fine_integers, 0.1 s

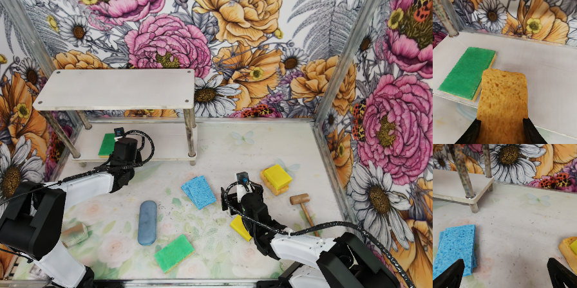R 303 -151 120, 91 25 -33, 27 -96 1, 94. L 449 251 128, 82 27 -51, 29 -96 -4, 39. Camera -139 -68 880, 64 -2 -77, -1 -100 1
30342,-15072,12042,-24249,-3416,-17184,9420,44892,25064,12782,-25608,-3454,-14420,3884

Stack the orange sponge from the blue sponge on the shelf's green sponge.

28954,-13176,10984,-24492,-3834,-16627,9420,47535,26806,14948,-26194,-1920,-15890,3286
